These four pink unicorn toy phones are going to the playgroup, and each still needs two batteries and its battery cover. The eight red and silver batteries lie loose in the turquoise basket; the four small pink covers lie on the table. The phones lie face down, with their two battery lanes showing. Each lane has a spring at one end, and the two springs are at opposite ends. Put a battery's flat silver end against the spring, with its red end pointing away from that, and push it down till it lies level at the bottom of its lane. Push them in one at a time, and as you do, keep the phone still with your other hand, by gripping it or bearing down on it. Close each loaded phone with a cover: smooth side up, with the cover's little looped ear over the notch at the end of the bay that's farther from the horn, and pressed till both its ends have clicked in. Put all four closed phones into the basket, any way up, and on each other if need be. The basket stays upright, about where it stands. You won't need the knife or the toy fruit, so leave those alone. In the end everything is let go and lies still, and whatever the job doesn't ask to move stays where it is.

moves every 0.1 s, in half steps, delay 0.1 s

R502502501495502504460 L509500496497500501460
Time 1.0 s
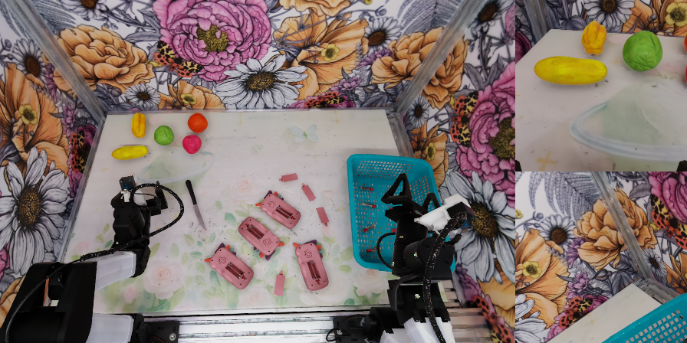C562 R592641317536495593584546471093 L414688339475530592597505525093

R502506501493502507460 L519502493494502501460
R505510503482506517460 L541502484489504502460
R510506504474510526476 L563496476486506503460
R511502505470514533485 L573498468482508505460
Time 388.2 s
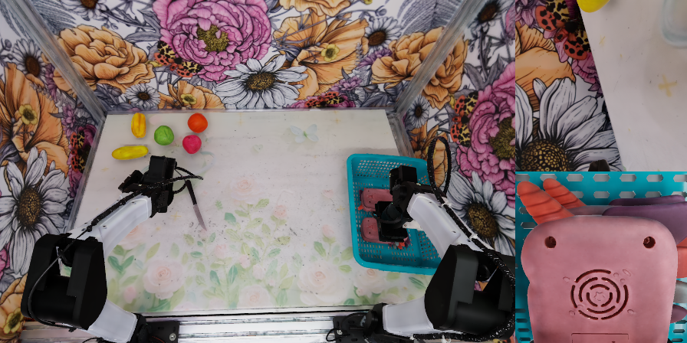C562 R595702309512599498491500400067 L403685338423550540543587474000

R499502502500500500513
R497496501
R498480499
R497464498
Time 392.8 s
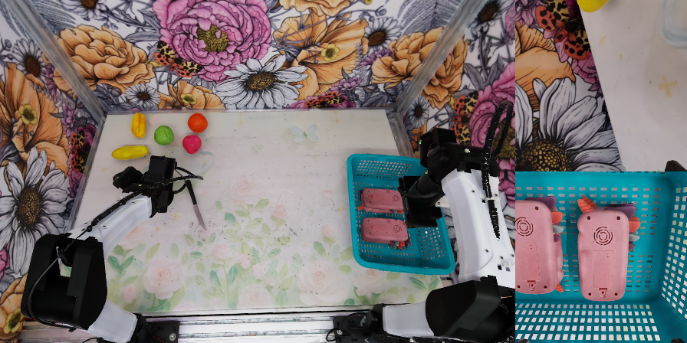C562 R596665310513599498492499400080 L403685338423550540543587474079

hold
hold
hold
hold
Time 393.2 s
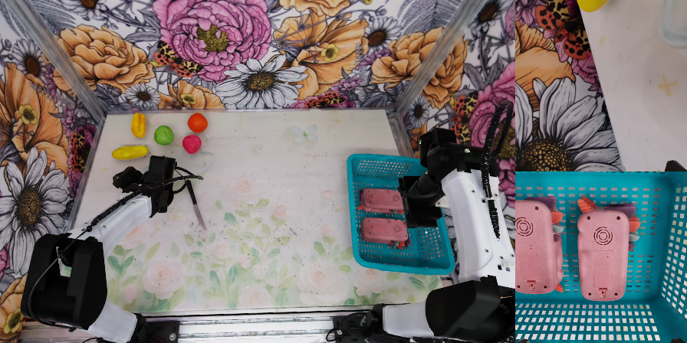C562 R596665310513599498492499400080 L403685338423550540543587474079

done
